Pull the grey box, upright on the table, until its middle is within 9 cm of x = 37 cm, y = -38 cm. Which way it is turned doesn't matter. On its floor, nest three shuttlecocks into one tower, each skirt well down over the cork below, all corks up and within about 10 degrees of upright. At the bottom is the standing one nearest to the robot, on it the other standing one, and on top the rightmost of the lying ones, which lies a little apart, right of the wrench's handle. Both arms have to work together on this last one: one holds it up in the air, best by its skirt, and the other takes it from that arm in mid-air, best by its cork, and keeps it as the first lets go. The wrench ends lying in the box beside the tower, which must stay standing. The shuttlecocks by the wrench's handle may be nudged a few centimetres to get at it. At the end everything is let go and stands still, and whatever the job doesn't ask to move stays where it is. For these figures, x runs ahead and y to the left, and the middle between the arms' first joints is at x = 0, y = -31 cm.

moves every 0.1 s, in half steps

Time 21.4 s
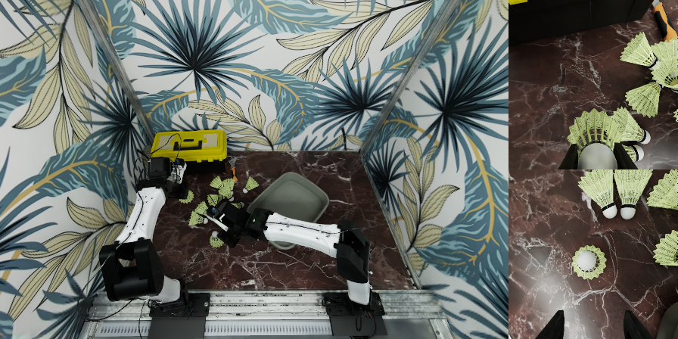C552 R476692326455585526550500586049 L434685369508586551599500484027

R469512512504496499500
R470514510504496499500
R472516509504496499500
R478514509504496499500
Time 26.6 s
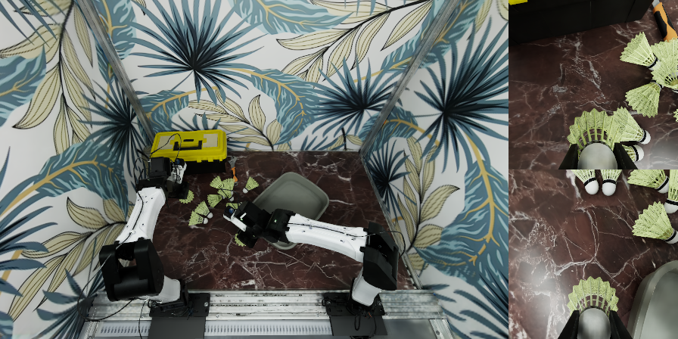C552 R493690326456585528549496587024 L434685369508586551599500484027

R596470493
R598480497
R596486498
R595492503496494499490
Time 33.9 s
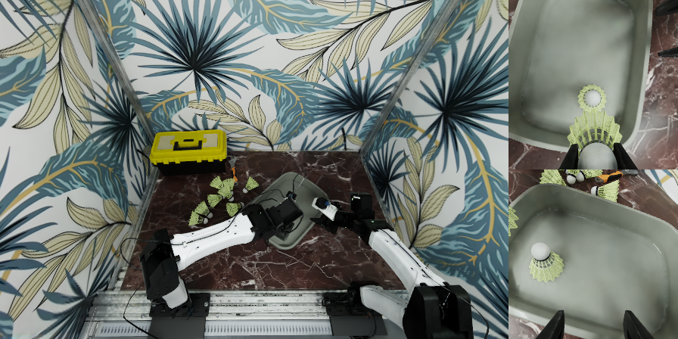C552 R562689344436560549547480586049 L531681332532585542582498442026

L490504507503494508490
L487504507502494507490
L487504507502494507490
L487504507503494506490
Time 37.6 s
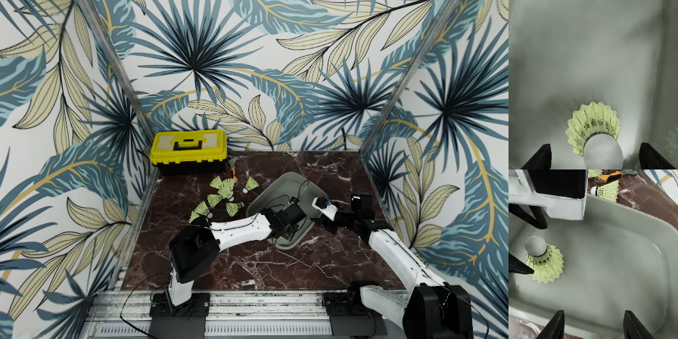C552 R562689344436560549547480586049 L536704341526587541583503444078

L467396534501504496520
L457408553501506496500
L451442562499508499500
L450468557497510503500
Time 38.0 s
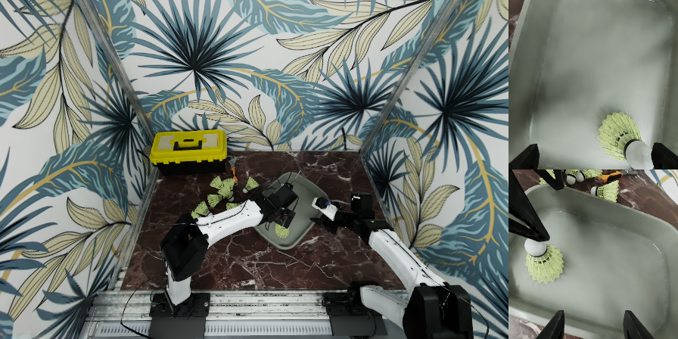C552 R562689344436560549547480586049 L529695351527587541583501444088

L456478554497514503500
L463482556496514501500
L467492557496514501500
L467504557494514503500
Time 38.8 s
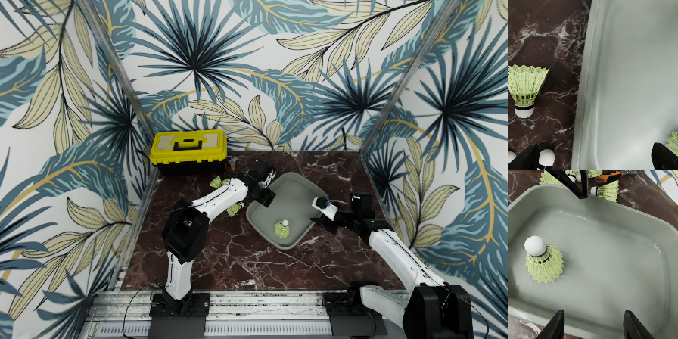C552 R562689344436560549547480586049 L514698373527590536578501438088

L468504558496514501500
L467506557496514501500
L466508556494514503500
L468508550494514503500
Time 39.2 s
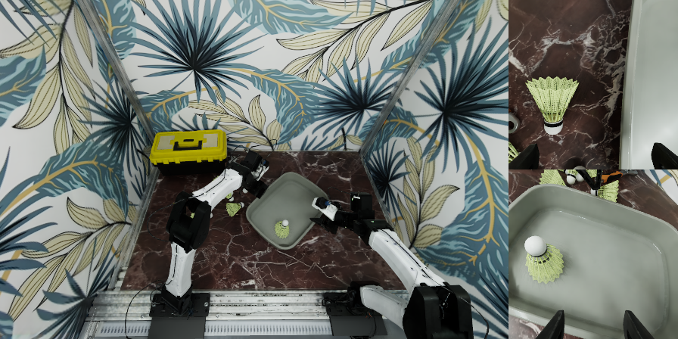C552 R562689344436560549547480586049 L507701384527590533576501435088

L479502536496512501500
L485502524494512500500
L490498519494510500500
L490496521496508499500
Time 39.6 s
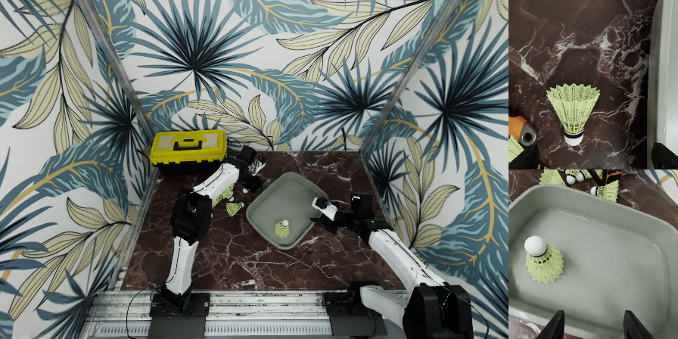C552 R562689344436560549547480586049 L504703390527591531573501432088

L488498519496506499500
L490498513494506500500
L496496504496504499500
L500494503496504499500
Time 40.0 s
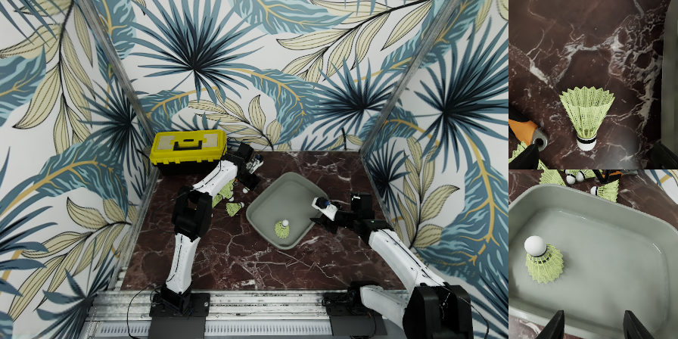C552 R562689344436560549547480586049 L502704393527592530572501431088

L497494503
L494494509
L492496511496504499500
L494496509
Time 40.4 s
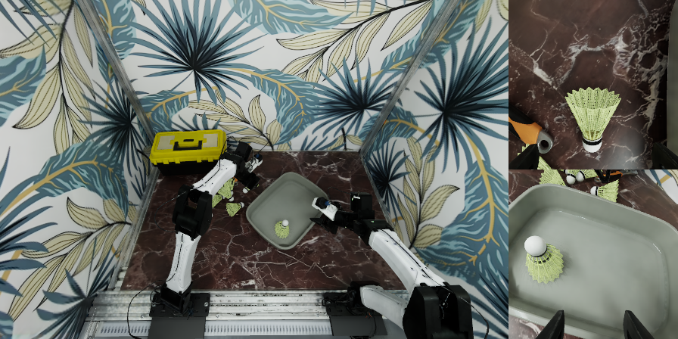C552 R562689344436560549547480586049 L500705395527592529572501430088

L501494501
L504494496
L506492494
L506492494
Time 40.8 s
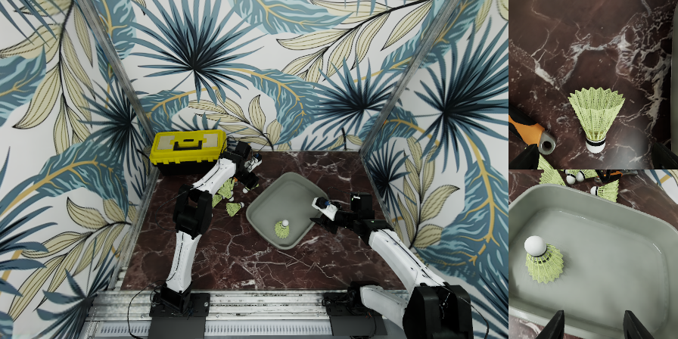C552 R562689344436560549547480586049 L500705396527592528571501430088

L507490496
L506492497
L503496497
L503500497
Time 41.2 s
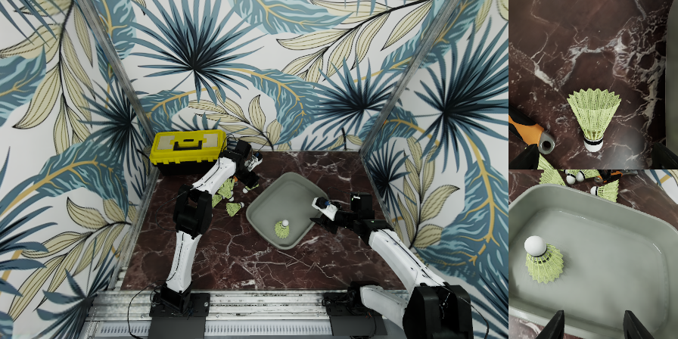C552 R562689344436560549547480586049 L501704396528592528571499429088

L501502496
hold
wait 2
L509518508
L514534517
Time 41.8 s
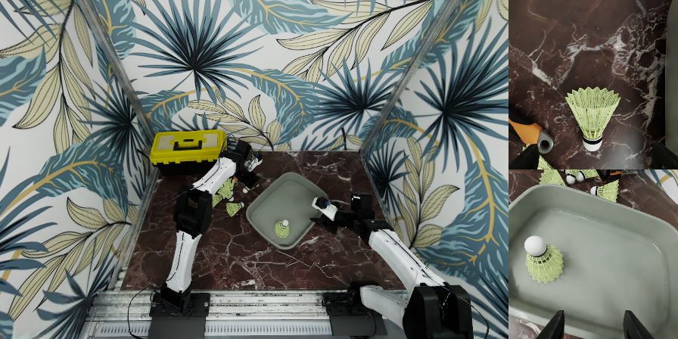C552 R562689344436560549547480586049 L501705395528592527571499429088

L520552525
L525556532503502500500
L530552535
L535544536507502498500
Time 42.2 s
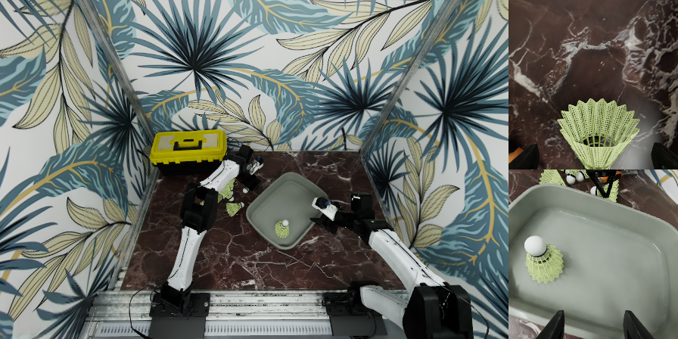C552 R562689344436560549547480586049 L502716399527593524570498429088

L534538533508502497500
L532534531508502497500
L523520522507502498500
L516504518507500498500
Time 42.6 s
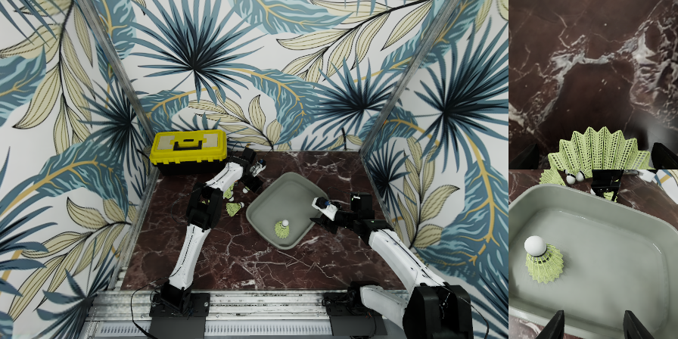C552 R562689344436560549547480586049 L506723402528593524570498428088

L513494513507500498500
L511488511507500498500
L510490510507500498460
L509490508506500500460
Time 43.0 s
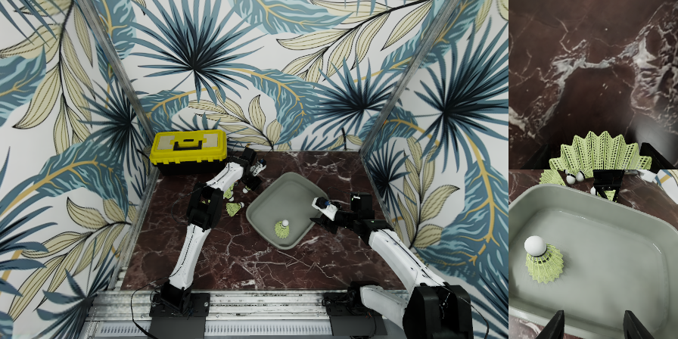C552 R562689344436560549547480586049 L506722402528593525569498428065

L507492507504500499475
L504494504503500500483
L500498503503498500483
L499500501501498501483
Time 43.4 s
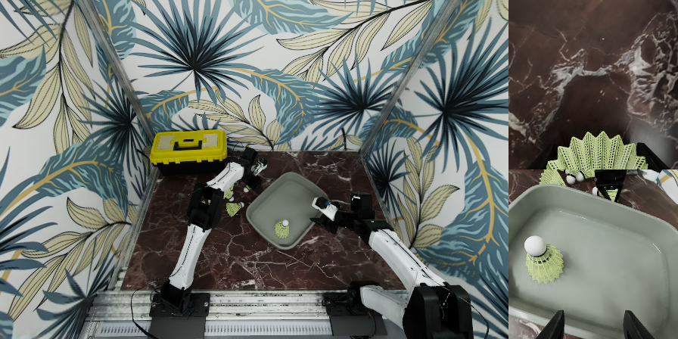C552 R562689344436560549547480586049 L507721403529592527569499428062

L494474494
L491450486
L485428469490492496490
L481402456486486492490
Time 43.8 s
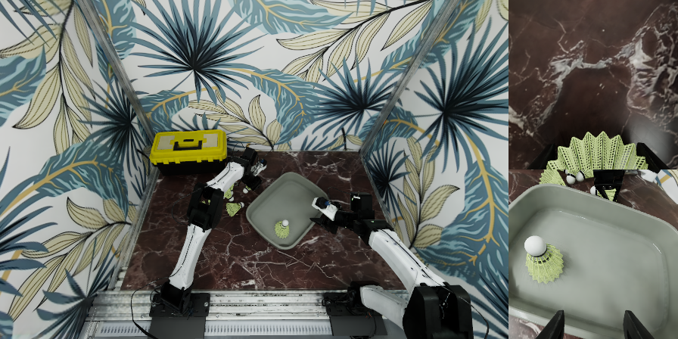C552 R562689344436560549547480586049 L506721401527593524571498429062

L485402463490486490490
R480490506511500497500 L484402459486480483490
R461480512523502494500 L482418449477474481490
R439472519534504494500 L479436435466468478490
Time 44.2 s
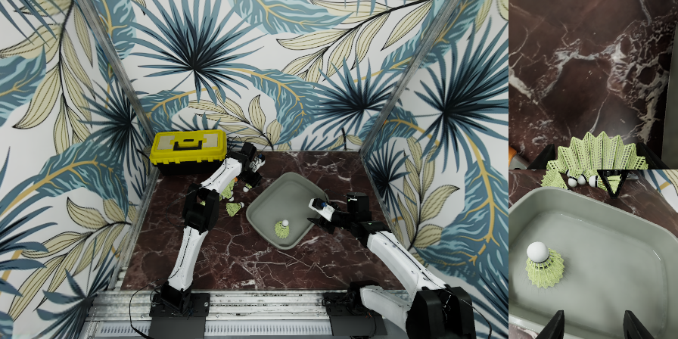C552 R558689344436558551545474586049 L506710396531593521576489436062

R434464528542510494500 L476448427460464478490
R437460536547514495500 L478452425457462475490
R438456541549518495500 L482450427457460475490
R440454539554520496500 L493446429459462474490
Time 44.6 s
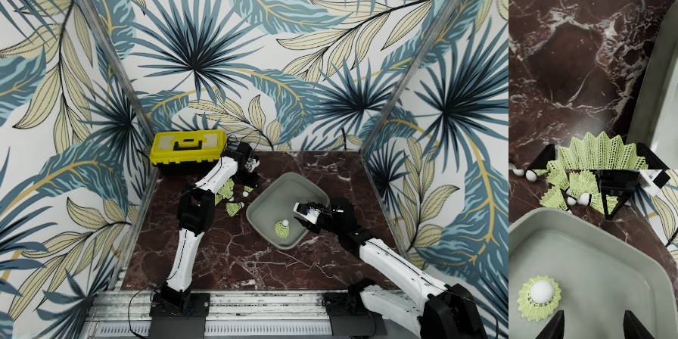C552 R545686345438549561542455579049 L504706388536593510585472455062

R437454534557522496500 L500442431459462474490
R438462524557522496500 L509442431459462474490
R438464518557522496500 L513444432457460475490
R442462511559522496500 L519446432457460475490
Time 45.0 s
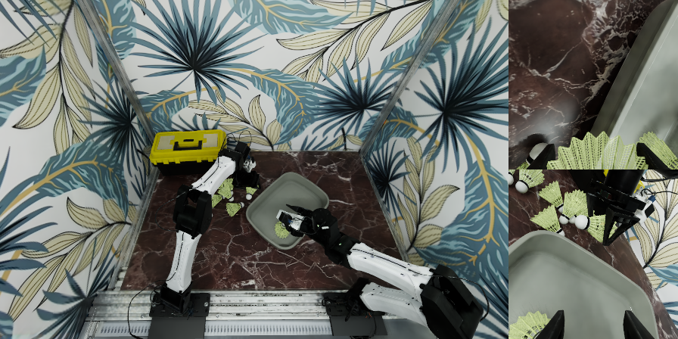C552 R531685343441537572540436566049 L506702381545589502587457477062

R448462505559522499500 L524446435457462475490
R469460509548520502500 L516454446467472479490
R479458507544520504500 L519454452471476481490
R479456505540518505500 L520458453474478483490
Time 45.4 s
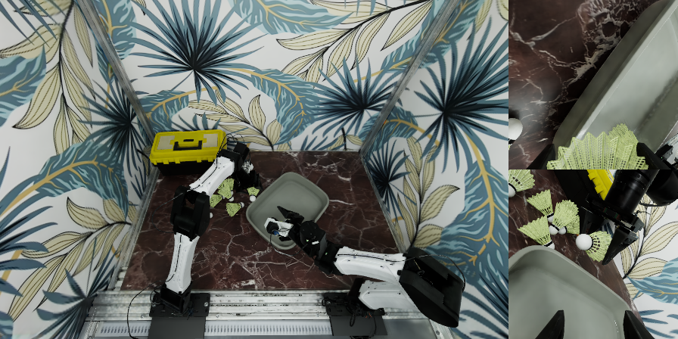C552 R523684342445523580540423549049 L508699376552585496585448498062

R476466496537514505500 L522456454476480485490
R479476493530512504500 L522456460480484486490
R493476502523512505500 L514460469487488487490
R494472503520510505500 L511464472489490489490
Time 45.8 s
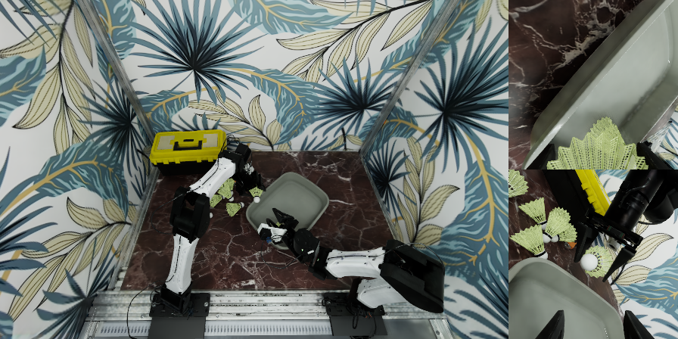C552 R519684340447514584540417539049 L511697373555583493583445510062

R494476500518510504500 L508466472489492489490
R489484495517508503500 L509464473491492489490
R487490493516506501500 L511464472491492489490
R490488496516506504500 L511462472491492489490
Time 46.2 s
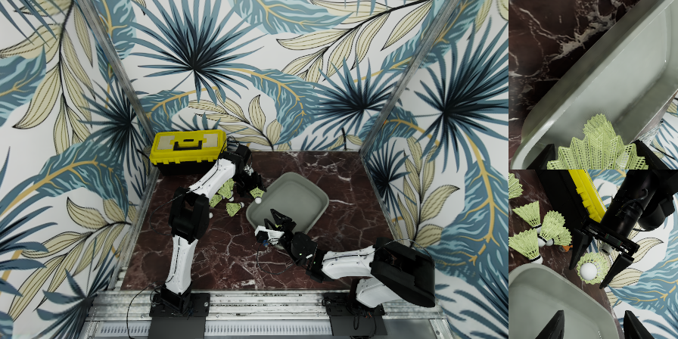C552 R517683339448509585540415533049 L512696371558581492581444517062

R491486497516506504500 L511460474491492489490
R494486500511506505500 L508464477493496490490
R499486501509504506500 L504468479496498493490
R501486501506504506500 L501470482497500494490
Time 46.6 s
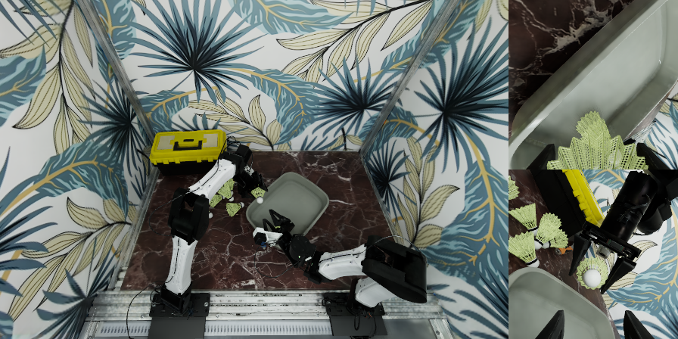C552 R516683339449505586541414529049 L514695371559580492580443520062

R501488501504504504500 L501472482498500493490
R501492501 L500472483498500493490
R500494500 L501472482500502494490
R499494501 L500472486
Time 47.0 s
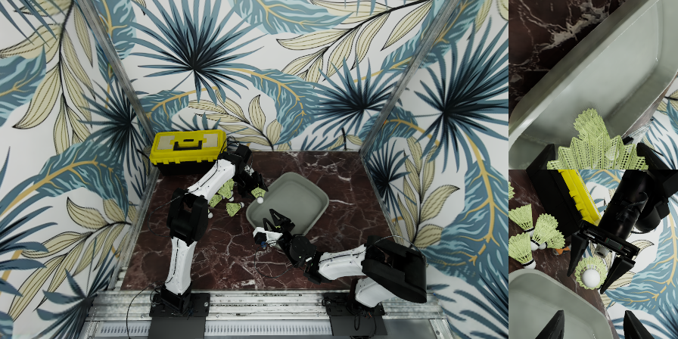C552 R516682339450504587542414528049 L514693370561579493579442520062

L500482489
L498496490
L497506492
L497510494
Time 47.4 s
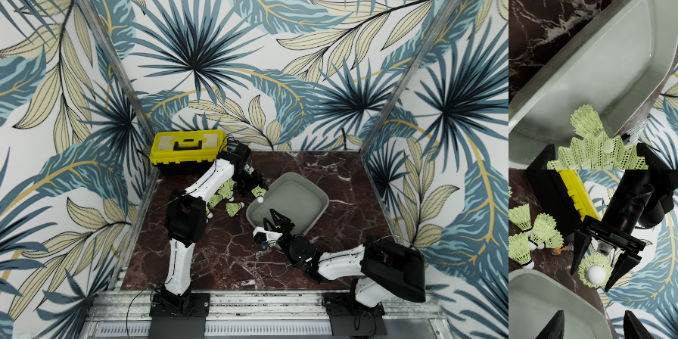C552 R516682339451503587542414527049 L514691369562578492578440520062

L499506499
hold
hold
hold
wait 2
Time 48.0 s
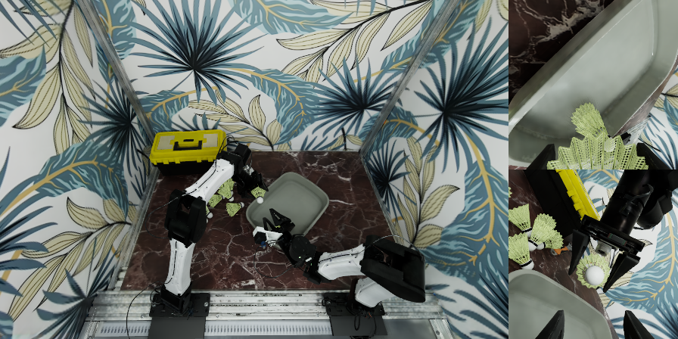C552 R516681339451503587543414527049 L514691368562578492578441520062

hold
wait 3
R489500517500496500500
R479498533500494500500
R471500547500492500500
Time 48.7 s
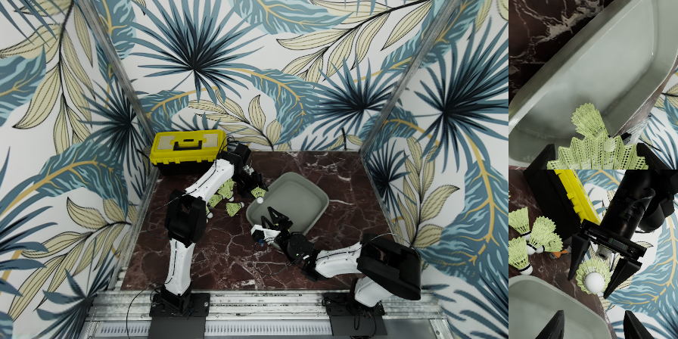C552 R514681342450502587543414527049 L514691368562578492578441520062

R471502556500492500500
R473508551500492500500
R472510549499492499500
R475508543499494499500
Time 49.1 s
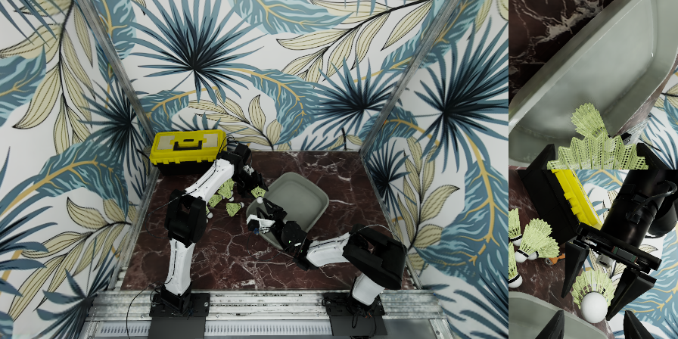C552 R509682351449502586543414528049 L514691368562578492578441520062

R478504540
R486508526
R496512513
R501514504
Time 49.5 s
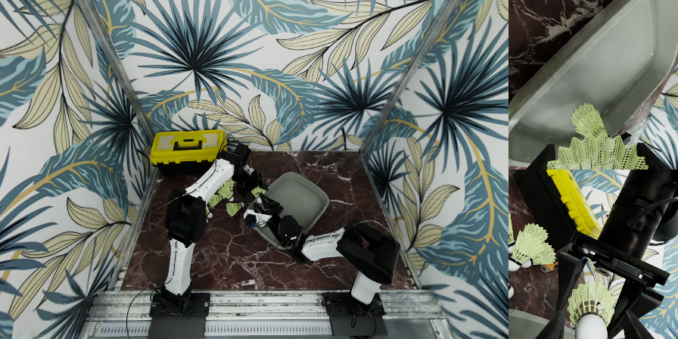C552 R507681354448501585544415528049 L514691368562578492578441520062

R503512503
R503512503497498497467
R504512504497498497467
R504512504497500497483
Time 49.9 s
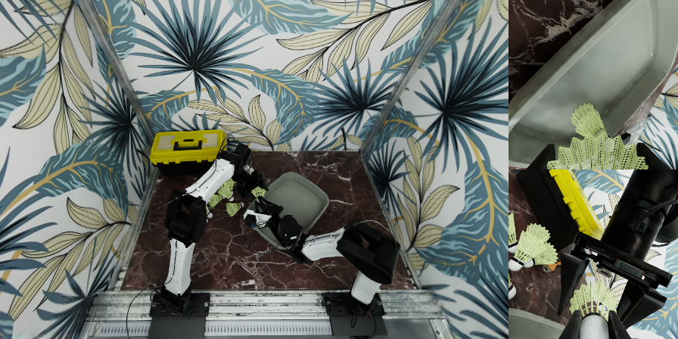C552 R507681354447502585543414529023 L514691369562578492578441520062

R504508504499500499494
R504508501499500499494
R504508501499500499494
R503508500499500499504 L499502499500500500527
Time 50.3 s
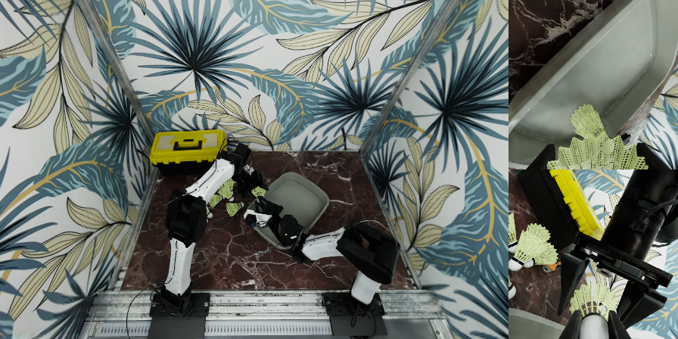C552 R507681355447502585543414529023 L514691369562578492578441520065

R503506500 L499502499500500500527
R503506500 L499502499500500500520
R499502496
R497500494 L499502496
R499500496 L499502496
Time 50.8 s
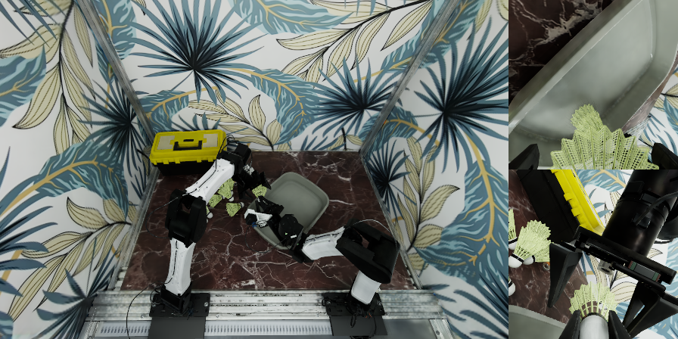C552 R507682355447503585542414529023 L514691369562578492578441520088

L483484497
L470462502
R514498505486500500500 L454450513503498506500
R531496514473502499500 L442438528510498510500
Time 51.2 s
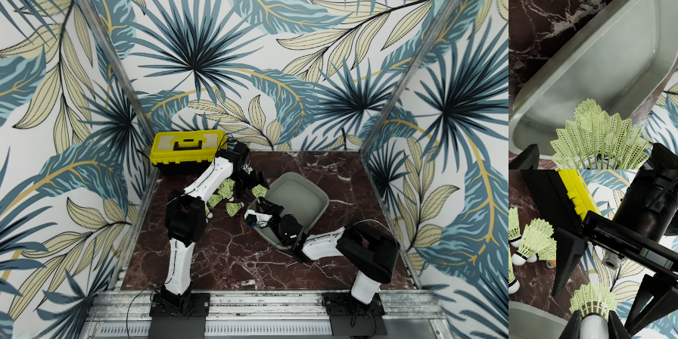C552 R508684355447507585541415532023 L511688369560579491579442519088

R547488512460502501500 L437466548517496520500
R555478512455504504500 L437502556519496532500
R551486499451502502500 L443538559519496541500
R545498491445500499500 L446552564521496545500
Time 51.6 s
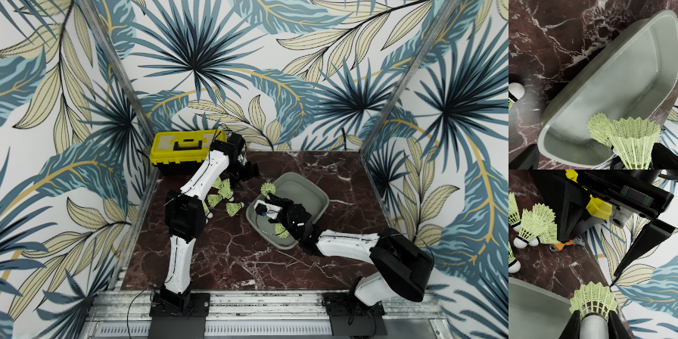C552 R517680357450523583543423547023 L504686377550587501586451515088

R545504479442498497500 L445550569525496546460
R548502471441498498500 L445540574530496546460
R546498461441498498500 L446534579533494546477
R546496453441500498500 L448532583535494545500
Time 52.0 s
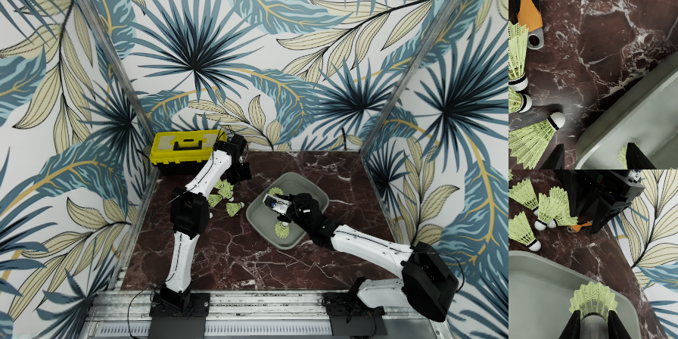C552 R525679355451544575543438565023 L496694385529595510595470512047

R547496446441500498500 L452532587536496546500
R549496441441500498500 L455532587536496546500
R551494438442500499500 L456532588539496546500
R551490436442500499500 L456528591539496546500
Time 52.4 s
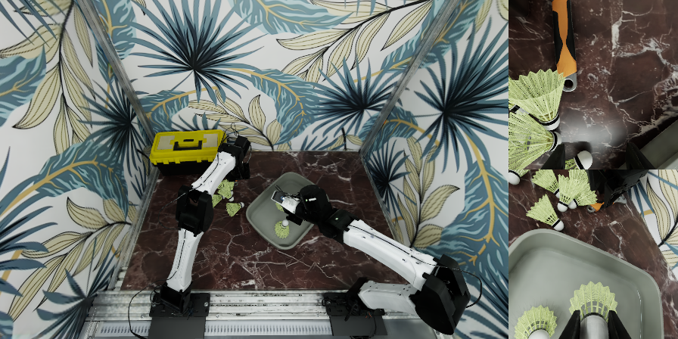C552 R532678349452563561544457579023 L489701395508597524599490509046

R550488434445500499500 L455526590539496543500
R544486437448500499500 L457524584536496540500
R534486444458498501500 L464514571530496532500
R532486447463498501500 L473508557526496525500
